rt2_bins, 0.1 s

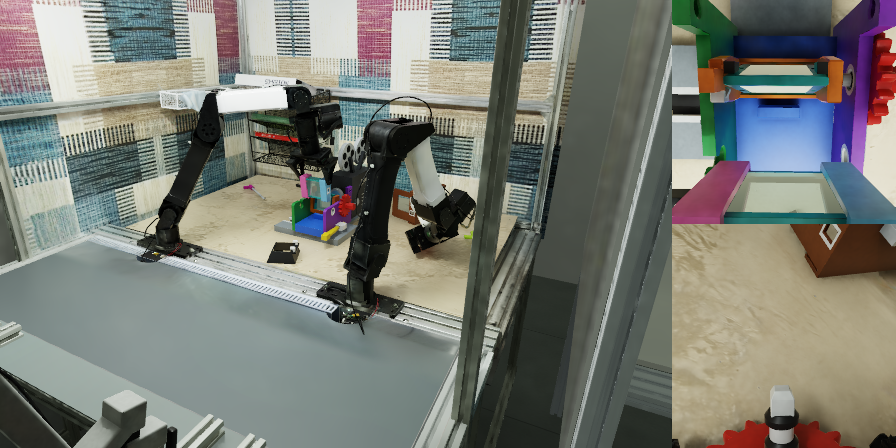R 364 -342 31, 70 49 -52, 68 -67 30, 91. L 273 -25 187, 26 -1 -97, -3 -100 0, 87. Camera -864 -705 576, 82 44 -37, 47 -88 0

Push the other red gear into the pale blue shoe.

0 128 128 128 128 128 128 4 128 128 128 128 128 128 54
